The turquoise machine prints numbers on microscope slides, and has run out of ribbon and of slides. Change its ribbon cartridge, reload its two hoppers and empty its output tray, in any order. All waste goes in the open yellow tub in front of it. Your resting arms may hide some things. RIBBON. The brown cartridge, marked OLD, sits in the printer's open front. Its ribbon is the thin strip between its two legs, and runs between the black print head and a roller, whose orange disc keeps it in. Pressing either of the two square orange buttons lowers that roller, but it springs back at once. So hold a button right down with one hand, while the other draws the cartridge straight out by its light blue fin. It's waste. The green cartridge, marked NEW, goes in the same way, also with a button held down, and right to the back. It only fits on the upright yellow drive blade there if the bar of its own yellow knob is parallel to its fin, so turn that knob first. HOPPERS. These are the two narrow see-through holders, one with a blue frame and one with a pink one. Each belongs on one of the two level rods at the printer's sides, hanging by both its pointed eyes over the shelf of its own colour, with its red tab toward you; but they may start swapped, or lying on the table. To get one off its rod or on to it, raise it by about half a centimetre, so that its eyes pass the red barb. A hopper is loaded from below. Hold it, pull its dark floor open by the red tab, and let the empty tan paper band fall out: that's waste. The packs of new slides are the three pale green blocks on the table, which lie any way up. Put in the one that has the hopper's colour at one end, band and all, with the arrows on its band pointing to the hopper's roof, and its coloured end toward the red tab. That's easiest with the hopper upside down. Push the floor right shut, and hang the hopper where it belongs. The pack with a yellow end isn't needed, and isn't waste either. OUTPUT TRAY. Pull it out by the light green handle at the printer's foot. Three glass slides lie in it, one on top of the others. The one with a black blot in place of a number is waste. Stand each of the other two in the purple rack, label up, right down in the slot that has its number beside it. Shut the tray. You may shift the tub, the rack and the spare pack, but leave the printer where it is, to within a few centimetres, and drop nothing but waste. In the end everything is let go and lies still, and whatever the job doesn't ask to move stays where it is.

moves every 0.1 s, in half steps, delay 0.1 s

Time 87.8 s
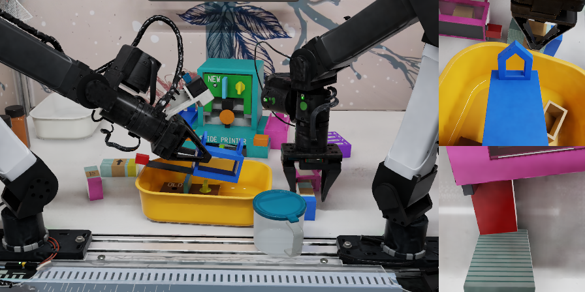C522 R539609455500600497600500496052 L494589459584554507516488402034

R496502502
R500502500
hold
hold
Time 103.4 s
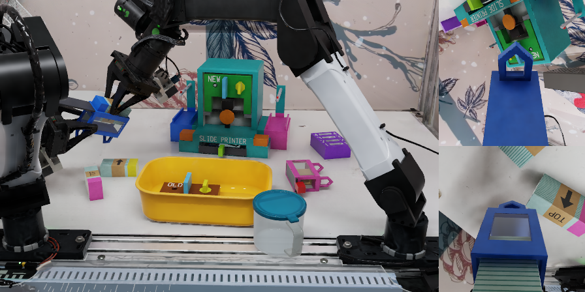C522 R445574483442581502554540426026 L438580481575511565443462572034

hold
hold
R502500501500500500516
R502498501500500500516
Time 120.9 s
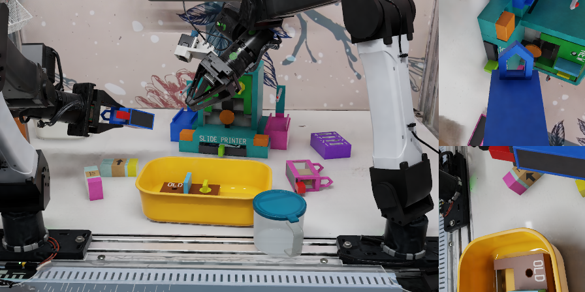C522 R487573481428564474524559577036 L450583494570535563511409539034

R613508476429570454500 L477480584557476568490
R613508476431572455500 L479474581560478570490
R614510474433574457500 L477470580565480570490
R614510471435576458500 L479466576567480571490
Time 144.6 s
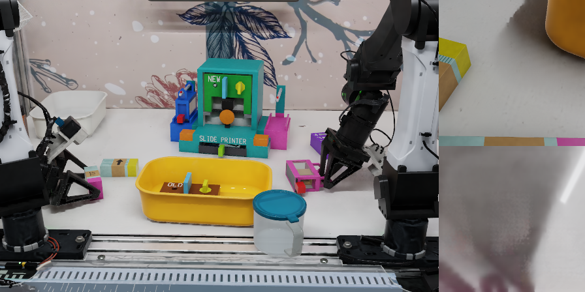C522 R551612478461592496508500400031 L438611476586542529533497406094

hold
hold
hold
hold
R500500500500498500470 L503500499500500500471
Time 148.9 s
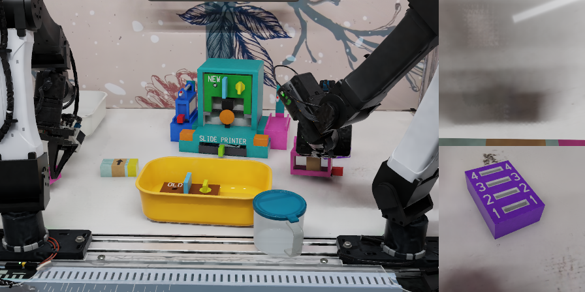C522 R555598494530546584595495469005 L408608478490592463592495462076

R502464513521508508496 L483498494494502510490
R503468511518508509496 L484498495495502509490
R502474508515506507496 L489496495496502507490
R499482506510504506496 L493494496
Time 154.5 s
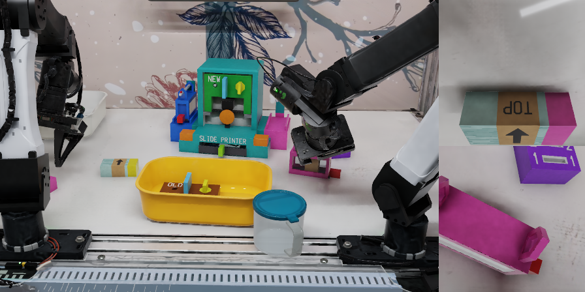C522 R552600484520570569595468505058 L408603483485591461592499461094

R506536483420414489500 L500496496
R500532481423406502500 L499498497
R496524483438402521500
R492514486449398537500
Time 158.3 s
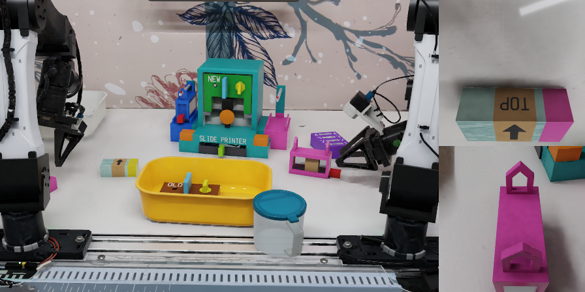C522 R561605491416545530535504594058 L408603482485591461592499462094

R469512535507504497500
R472506534508504498500
R471504532510502499500
R479498527510502499500
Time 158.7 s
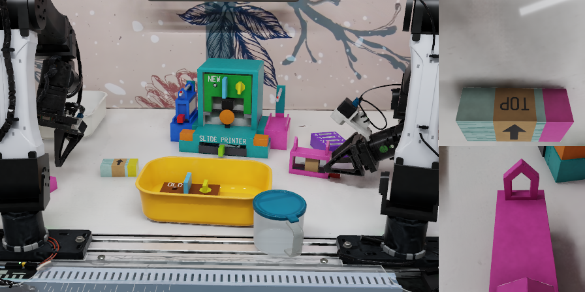C522 R555609493416545529535505594058 L408603482485591461592499462094

R486492527511502497500
R495488523511502497500
R499486521511502497500
R500486516510500499500
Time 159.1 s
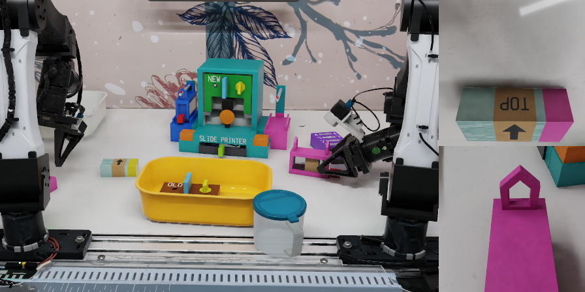C522 R553610494416545530535505593058 L408603482485591461592499462094

R501486514510500499500
R499486513510500499500
R499486513510500499500
R499488513508500498500
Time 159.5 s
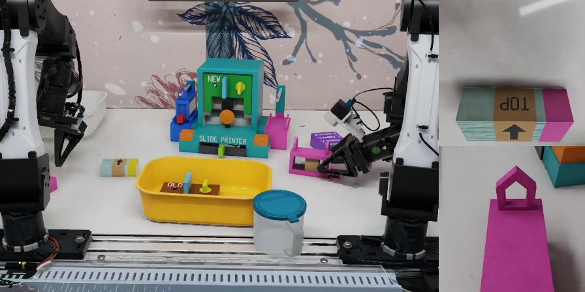C522 R553609495416545530536504593058 L408603482485591461592499462094

R499490509506500499500
R499494506
R501496503
hold
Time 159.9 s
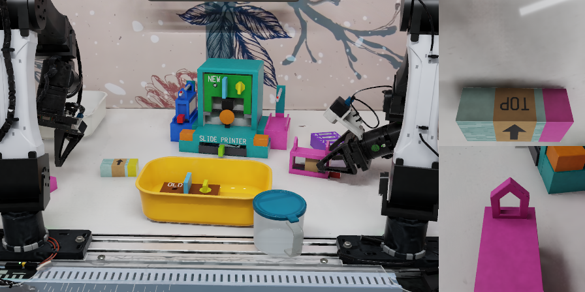C522 R553608496416545532536501593058 L408603482485591461592499462094

hold
hold
hold
R502500501500500500465 L500500500500500500460
R502500501500500500465 L500500500500500500460
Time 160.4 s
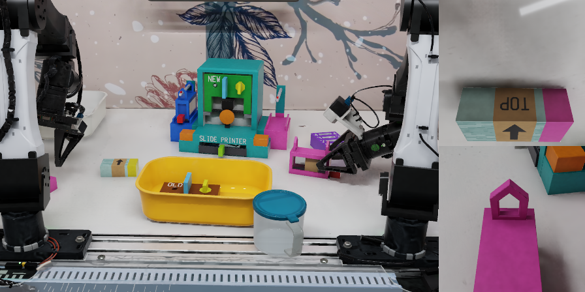C522 R553608496416545532536501593050 L408603482485591461592499462085

R502500501500500500482 L500500500500500500463
R501500503500500500490 L500500500500500500483
R502500501500500500490 L500500500500500500491
R502500501500500500490
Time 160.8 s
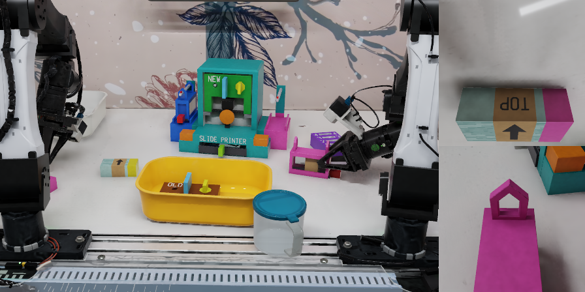C522 R553608496416544532536501593034 L408603482485591461592499462039

hold
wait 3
R495472497496500502490
R491442492491498506490
R491426495489502507490
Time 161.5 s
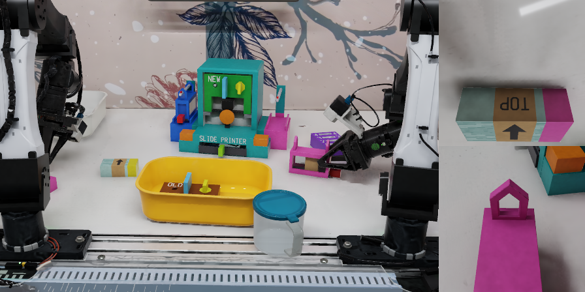C522 R553607496416545531536502593034 L408603482485591461592499462039

R492422498487504511490
R481446489466508517490 L522496518515514507500
R469466481448510524490 L542494535529528511500
R457474478430512530490 L581484552545546511500
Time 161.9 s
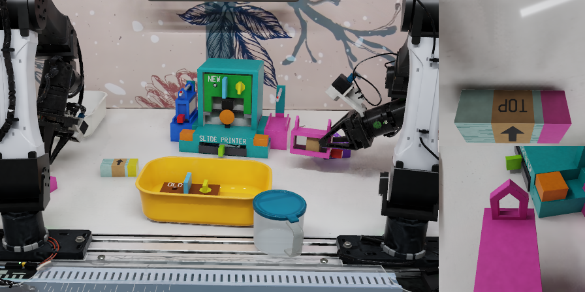C522 R553597497416544530538509592034 L410603482483592463591500458039

R451474480417516531490 L602476563558554509500
R448472482408518531490 L622472565565558505500
R446474481400518530490 L631470566569556502500
R444474480396520528490 L641466561570554496500
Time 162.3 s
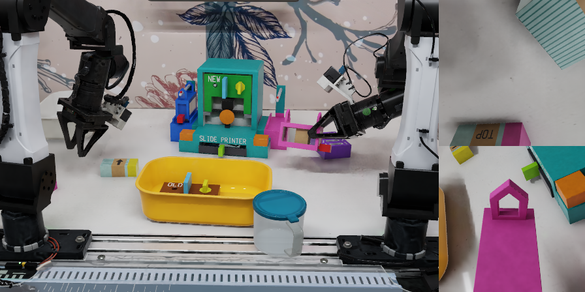C522 R546592495412544520540543581034 L428599488475597495572516433039

R445472478393520526490 L645460558573550491500
R448472478393520521490 L649450547574544482500
R449470480394520517490 L651442541576540476500
R450472479394518512490 L652430527573536469500
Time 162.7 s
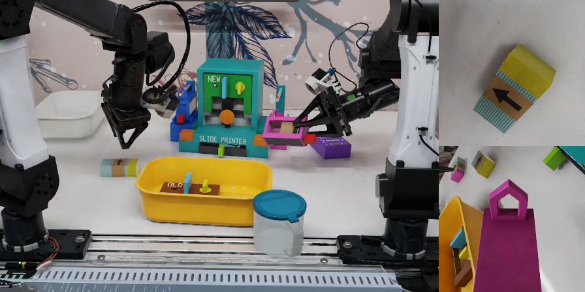C522 R538588493410542507540578548034 L451594491484593532549535420039

R451470477396518509490 L654422517571532464500
R451472477396518505490 L651412503567528456500
R454472476396518502490 L647406494564526450500
R454472476396516497490 L641398481558522444500
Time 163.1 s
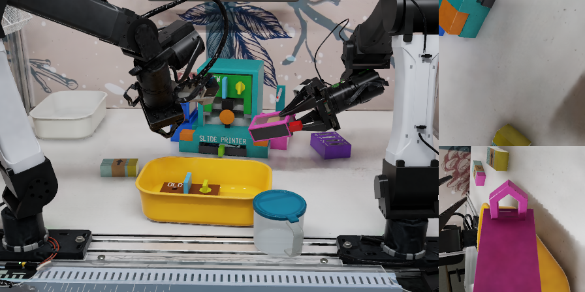C522 R530583490409541494541591506034 L475586488509581558536552423039

R455474477395516495490 L638390470554520439500
R455474475400514491490 L630392456548520438500
R457476474402514487490 L624396447541518436500
R459478475412512486490 L614396443531518437500
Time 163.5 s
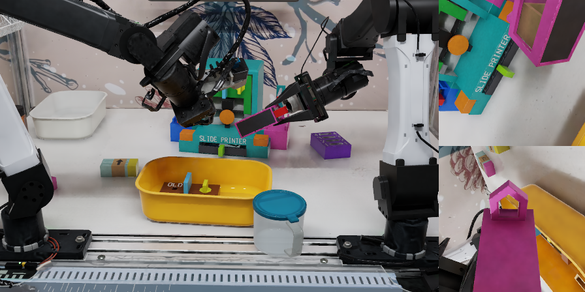C522 R523579488410540482544583465034 L495575479538562569535560428039

R464482478421510487490 L609392445524518437500
R473490483439508488490 L591396455518516440500
R481494486456506492490 L577404463514514447500
R487498490470504496490 L553446497510502464500
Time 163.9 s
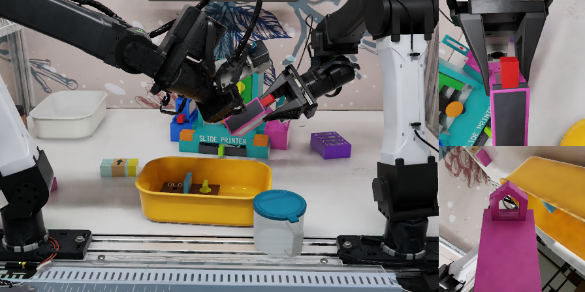C522 R518576486412539473547565440034 L510565468559545567538558428039

R493498493479504499490 L537482527507494481500
R494500494486502501490 L525496532505492489500
R496500495487502502490 L518494525505492491500
R496500495490500501490 L515478514506496487500
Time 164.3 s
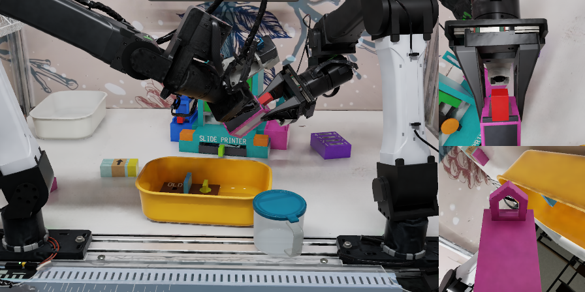C522 R517576485412539471548560435034 L514565469562541567541557428039

R496500495490500501490 L514474511507496485500
R495502497492500502490 L514476511506496487500
R497500498 L512478512505496489500
L510482511504496490500
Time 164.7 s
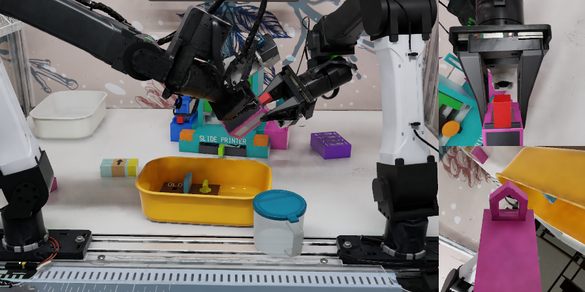C522 R517576485412538470547557433034 L515564469562539568542556429039

L506484509504498493500
L505486508503498495500
L502490504
L502494501
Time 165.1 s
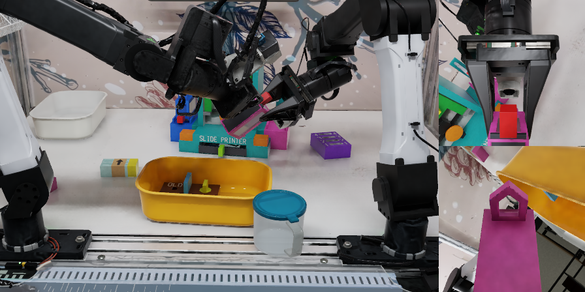C522 R517576485412537470547557432034 L515562470563536569545556430039

hold
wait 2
L521510527
L539522555499500502500
L536522548
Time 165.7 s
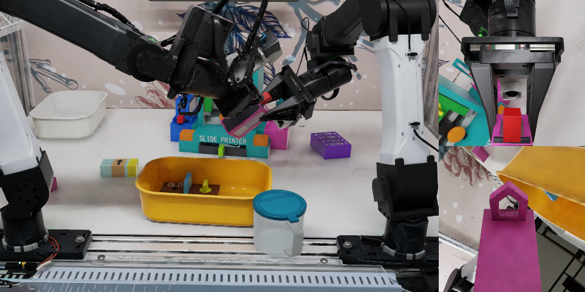C522 R517576485412537470547557432034 L516563473561536570546557431039

L525510520498506499500
L528486503500512493500
L540476511503512488500
L539492517501508491500
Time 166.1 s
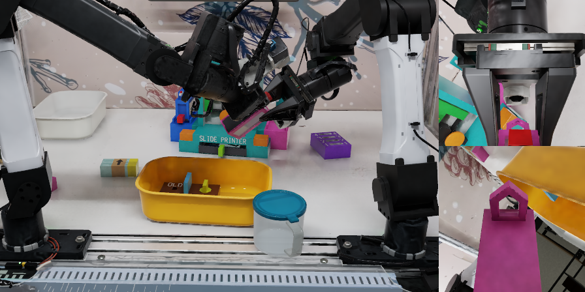C522 R517576485412537470547557432034 L520566479560537571546557432039

L527512521498504499500
L514518511
L511512502
L509502496498506499500
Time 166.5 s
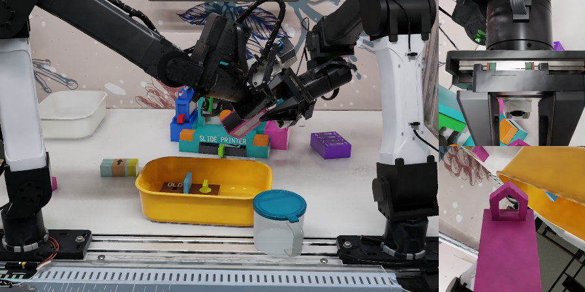C522 R517576485412537470547557432034 L523567483560536571546557432039

L509500496499506497500
L508500495
L508500495
L506502494
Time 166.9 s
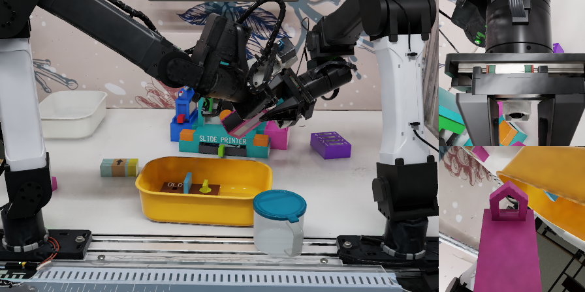C522 R517576485412537470547557432034 L524567483561536571546557432039

L506502494
L505502496
L502504497
hold
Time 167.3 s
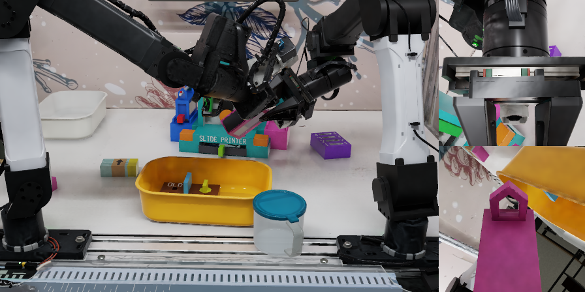C522 R517576485412537470547557432034 L524567482562536570545556431039

hold
L500504500
L497504501
L497504501
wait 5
L498502499499500502468
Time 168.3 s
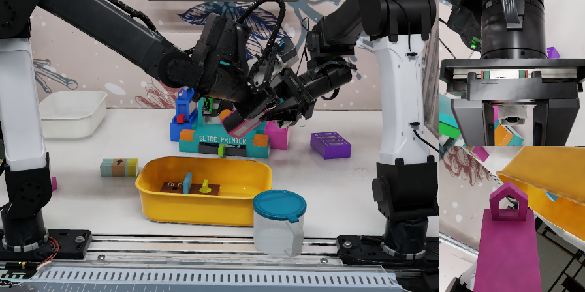C522 R517576485412537470547557432034 L525567482563536569545556430039

L498502499499500502468
L498502499499500502485
L497502501499498502495
L497502501499498502495
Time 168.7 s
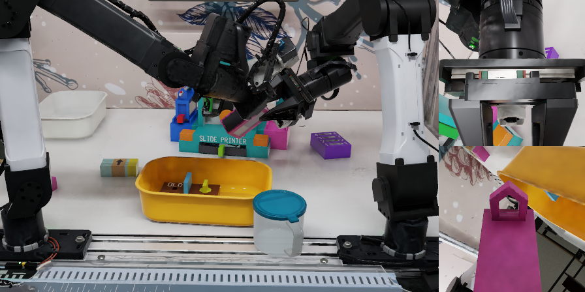C522 R517575485412536470547557432034 L525567482563536569545556430014

L497502501499498502494
L507500500499496506490
L514496499496494510490
L532482498498494508490
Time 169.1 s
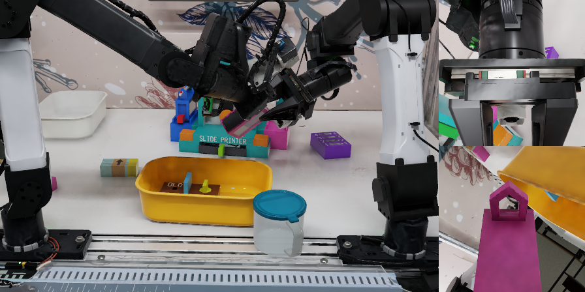C522 R517575485412536470546557432034 L525567482562537569544556430014

L548466499499494506490
R498502496 L560454494499498502490
R498502496 L566450491
R499504494 L567448490499504497490
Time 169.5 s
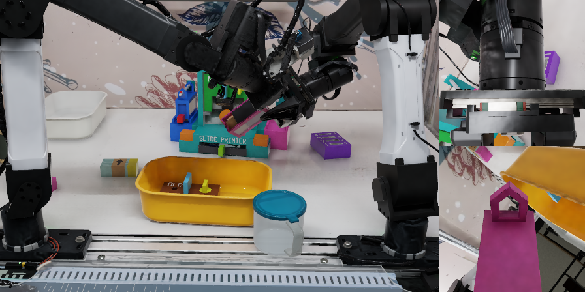C522 R517575486411536471545558433034 L531563483559540570544557431014

R497504493 L571442487500506493490
R497504493 L570438485502508489490
R497504493 L569432483502508485490
R497504493 L565420486504508479490
